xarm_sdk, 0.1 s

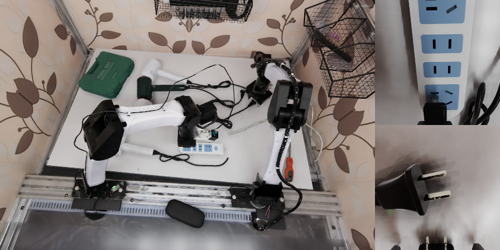R 450 -335 20, 5 -7 -100, -75 -66 0, 54. L 194 -21 73, 0 2 -100, -100 -3 -1, 14. Camera -131 -35 833, 47 2 -88, 5 -100 1
right.set_servo_cartesian([450.2, -335.2, 20.3, 179.8, -4.8, -48.7])
right.set_gripper_position(492)
left.set_servo_cartesian([193.8, -20.5, 72.7, -179.7, 1.0, -88.1])
left.set_gripper_position(128)

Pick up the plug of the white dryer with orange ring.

right.set_servo_cartesian([450.8, -333.9, 20.4, 179.9, -4.6, -48.6])
right.set_gripper_position(494)
left.set_servo_cartesian([193.9, -20.7, 72.8, -179.7, 0.9, -88.1])
left.set_gripper_position(0)
